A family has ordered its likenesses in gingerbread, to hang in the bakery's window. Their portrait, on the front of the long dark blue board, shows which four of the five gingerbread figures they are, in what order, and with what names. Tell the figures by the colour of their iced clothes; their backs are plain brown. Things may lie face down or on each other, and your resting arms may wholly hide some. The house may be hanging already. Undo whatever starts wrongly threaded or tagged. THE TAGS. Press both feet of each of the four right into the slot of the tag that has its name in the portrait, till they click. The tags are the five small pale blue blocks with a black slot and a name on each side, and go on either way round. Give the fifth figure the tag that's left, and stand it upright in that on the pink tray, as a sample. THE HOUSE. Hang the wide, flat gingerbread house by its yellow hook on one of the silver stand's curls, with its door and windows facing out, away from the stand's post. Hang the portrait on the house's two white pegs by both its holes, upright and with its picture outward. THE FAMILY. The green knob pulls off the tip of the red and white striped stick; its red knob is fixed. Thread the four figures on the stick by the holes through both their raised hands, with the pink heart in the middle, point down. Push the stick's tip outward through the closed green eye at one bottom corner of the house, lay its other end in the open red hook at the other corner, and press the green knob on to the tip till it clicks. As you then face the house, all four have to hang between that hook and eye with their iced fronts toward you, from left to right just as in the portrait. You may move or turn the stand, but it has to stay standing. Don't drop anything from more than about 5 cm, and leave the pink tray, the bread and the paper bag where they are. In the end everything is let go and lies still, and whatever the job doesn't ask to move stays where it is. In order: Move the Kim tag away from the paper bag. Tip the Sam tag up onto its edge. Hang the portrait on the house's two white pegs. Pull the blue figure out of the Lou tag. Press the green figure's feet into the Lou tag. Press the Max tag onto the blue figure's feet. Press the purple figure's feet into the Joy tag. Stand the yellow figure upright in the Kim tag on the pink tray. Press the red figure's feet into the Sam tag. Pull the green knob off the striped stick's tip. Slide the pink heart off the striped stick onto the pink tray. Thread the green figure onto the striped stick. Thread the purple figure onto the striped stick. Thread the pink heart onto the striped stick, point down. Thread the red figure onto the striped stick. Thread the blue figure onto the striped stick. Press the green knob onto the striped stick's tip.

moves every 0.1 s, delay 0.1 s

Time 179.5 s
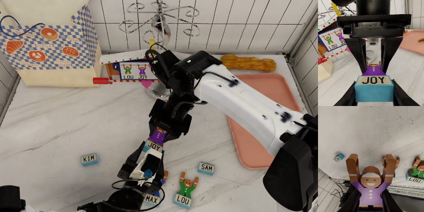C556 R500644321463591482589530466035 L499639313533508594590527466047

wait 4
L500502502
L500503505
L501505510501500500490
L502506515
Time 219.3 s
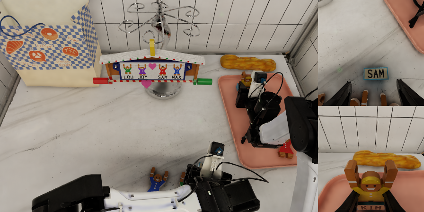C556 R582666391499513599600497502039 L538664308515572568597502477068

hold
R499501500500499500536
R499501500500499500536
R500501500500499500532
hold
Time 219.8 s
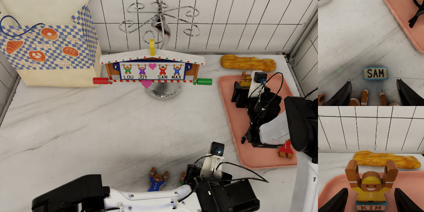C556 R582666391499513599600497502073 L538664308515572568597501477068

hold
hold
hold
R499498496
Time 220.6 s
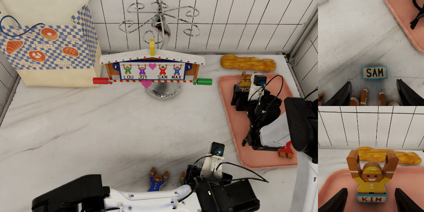C556 R582669386498517598600497503074 L538665307516573566597501476068

R501462471505501500500 L501498502494500502500
R503465471501501500500 L500500504493499502500
R505473469496501501500 L498503504491499504500
R510485468487502501500 L498505503490499504500
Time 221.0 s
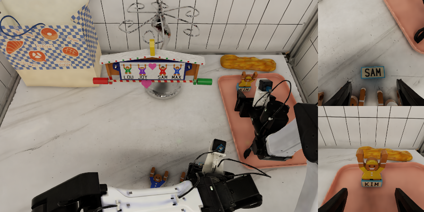C556 R582661378498516599600497503074 L539663308516576563597500476068

R513496466479503502500 L498505502489500505500
R514507464473503503496 L497506501489500505500
R513517460469503503500 L497506501489500505500
R512526456466502504495 L496506500489500505500
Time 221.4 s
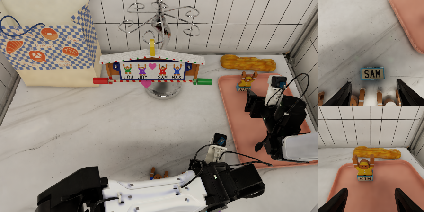C556 R588653370502530595600499499071 L540663309514582555597499476068

R510530454464502504500 L496506500488500506500
R510528453464502504500 L496506500488500506500
R510521454466502504500 L496506500488500506500
R510516453467502504495 L494506499488500506500
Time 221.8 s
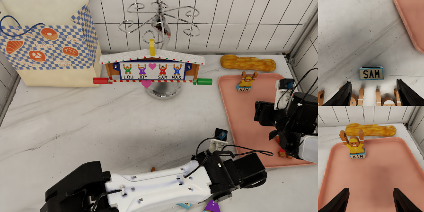C556 R592658361503554584600500496069 L540663310512587547597499476068

R510515451467502504495 L494506499488500506500
R509514450466502504500 L495506499488500506500
R508513448466502505500 L494506499488501506500
R507512447467502505500 L494506499489501506500
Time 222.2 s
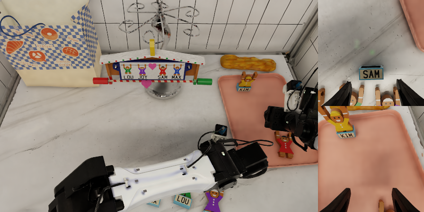C556 R598661352504575566600501492065 L540664310510592539597499477068

R507511447468502504500 L493506498490501506500
R503510455474501503500 L494505498492501505500
R502510458476501503494 L494505497493501505500
R502511461478501502494 L494505498495501504500
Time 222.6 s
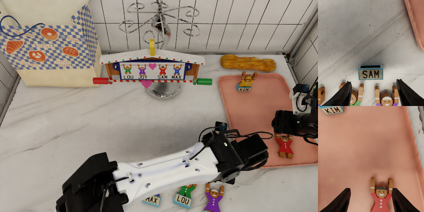C556 R601662342502589546599503490062 L540664310508595531597499478068

R503509464480501502500 L495504499496501504500
R503506468482501501500 L495504500496501504500
R502504472484501501500 L496504501497501504500
R501504474486501501500 L496503501497501503500
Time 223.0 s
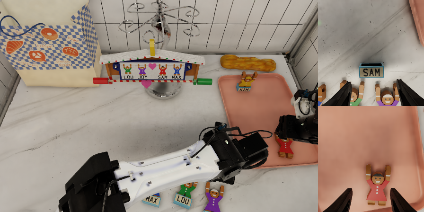C556 R603663337501594535599503488059 L540664310507596528597500477068

R501503475486501501500 L496503500497501502500
R501503475487501501500 L498501499497501501500
R502502477487501500500
R500502479489501500500
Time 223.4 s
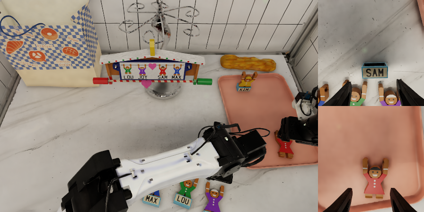C556 R604664333501596527599503487059 L539665310505597525597501476068

R499502482491500500500
R498501484493500500500
R499500485494500500500
R499500486494500500500
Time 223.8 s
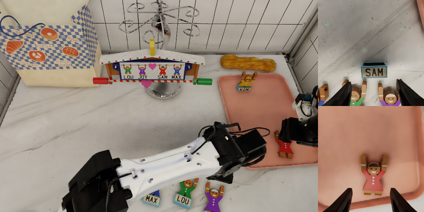C556 R604664332501597525599502487059 L539665310505597525597501476068

R499500486494500500500
R499500488495500500500
R499499492497500500500
R499498496
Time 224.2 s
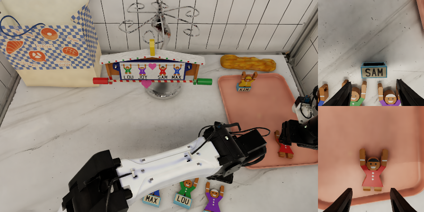C556 R604665329501598520599502487059 L539665310505597525597501476068

R500498498
R500498500
R500498501
R500497501
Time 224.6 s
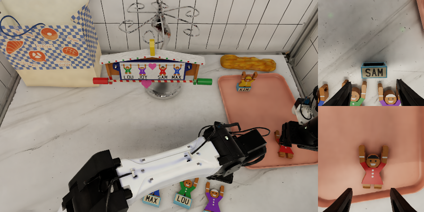C556 R604665328501598519599502487059 L539665310505597525597501476068

R500498501
R500498501
hold
hold
hold
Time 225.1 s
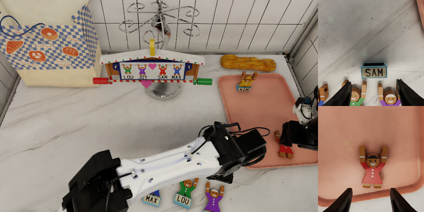C556 R604664328501598520599502487059 L539665310505597525597501476068

hold
R501509502 L502508502
R502517503500501500500 L502515504
R502522503 L502520504
R501521501 L501517503
R501521501 L500517501
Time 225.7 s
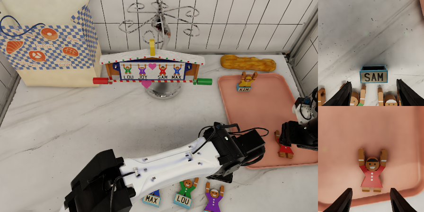C556 R604667330502598522599501487059 L539669311505597525597501477068

R501520501 L500515501
R501521500 L500516500
R500521499497502501500 L499516500
R500521499497502501500 L498516500
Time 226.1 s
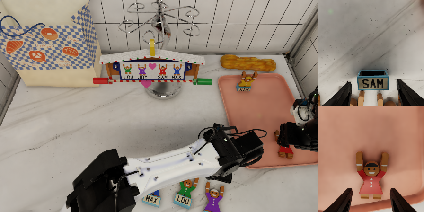C556 R605670330502598522599501487059 L540671312505597525597501477068

R500520499498502501500 L498515500
R500520498498502501500 L498515500
R500517497497502501500 L498512500
R499514498497502501500 L498510499
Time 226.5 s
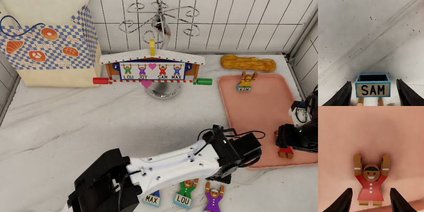C556 R605672331502597522599501487059 L540674312505597525597500477068

R500512497497502501500 L498508499
R499511497497502501500 L497507498
R499511497497501501500 L497507498
R499511497497501501500 L497506498
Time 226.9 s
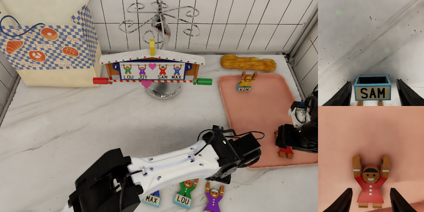C556 R605673331502597522599501486059 L540675312505597525597501477068

R499510497497501501500 L499503499
R499506497
R499503498
hold
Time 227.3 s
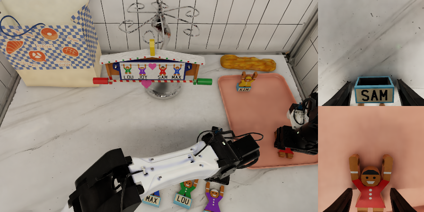C556 R605675330502598520599501485059 L540676312505597525597501476068

hold
hold
hold
R500500500500500500460 L500500500499499500460
R500500500500500500460 L500500500499499500460
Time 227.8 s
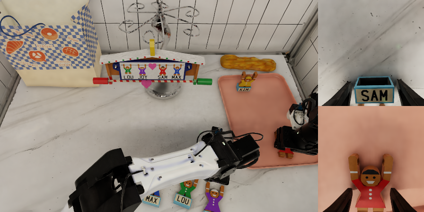C556 R605675330502598520599501485041 L540676312505597524597501476050

R500500500500500500460 L500500500499499500460
R500500500500500500465 L500499500500499500460
R500500500500500500465 L501499501500500500460
R500500500500500500465 L501500501500500500460
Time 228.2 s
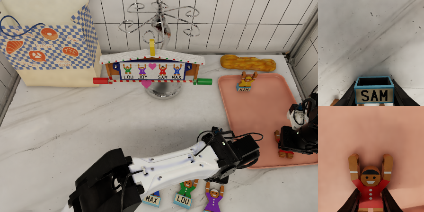C556 R605675330502598520599501485035 L540676312505597524597501476047

R500494500 L501493501
R500488500 L500488500
R495476499500500503490 L498476499499499498490
R490464499501500505490 L496466499499499496490
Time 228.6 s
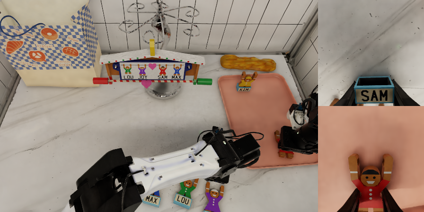C556 R605675330501598519599501485035 L540675312505597524597501476047

R477460500502500510490 L491463497498498490490
R464462500504500516490 L489457497498497485490
R462471498503500517490 L491456497499497483490
R455476497502500520490 L498455499500497479490
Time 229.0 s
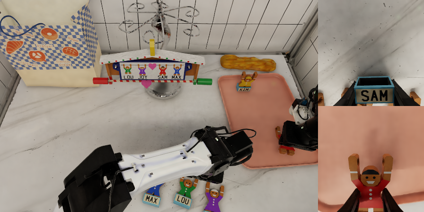C556 R599667329493598520598510484035 L533671310508598518598496479047

R452475497502500521490 L500461498500497476490
R456474500503500520490 L499468496499497479490
R454472501504500521490 L499466497499496477490
R452471500504501522490 L502462499499496475490
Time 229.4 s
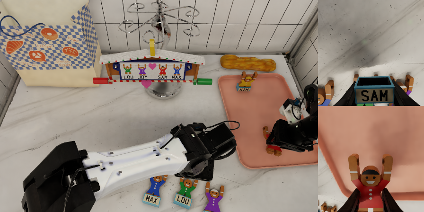C556 R589664328478596518596525484035 L530666308520597516597483482047

R455472500504501521490 L500464498500497476490
R453471499504501522490 L500461499500497475490
R451472497503501524490 L501461498500496474490
R454475496503500522490 L501464498500497476490
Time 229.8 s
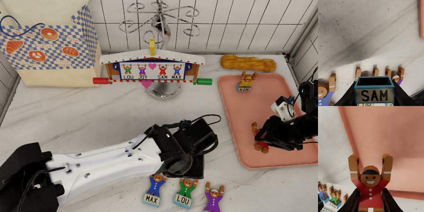C556 R576658328461589521589543483035 L525661307537592513593464488047

R452475495502500523490 L500463498499497476490
R450473495503500524490 L500461498499497474490
R454474496503500522490 L499464497500497476490
R453472497504500523490 L498462496500497476490
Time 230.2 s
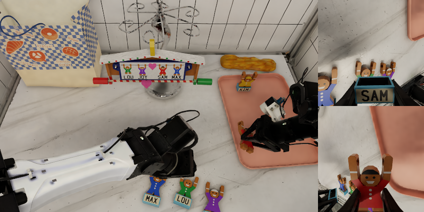C556 R564655326447582520580557482035 L521657306549586512587451494047

R453471500504501524490 L499460496500498474490
R457472500504501523490 L499462497500498476490
R455470500505501524490 L498461497500498475490
R454468501505501525490 L498460496500498474490
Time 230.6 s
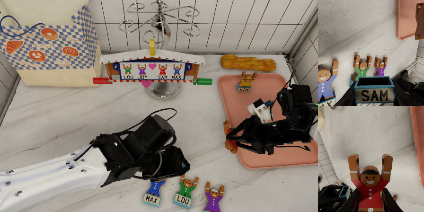C556 R551651325432570521567571480035 L517651305564576511576435501047

R457469501505500523490 L498463495501498476490
R456467502506500523490 L497461495501498476490
R455466503506500524490 L497458496501498474490
R459467502506500523490 L496461496501499476490
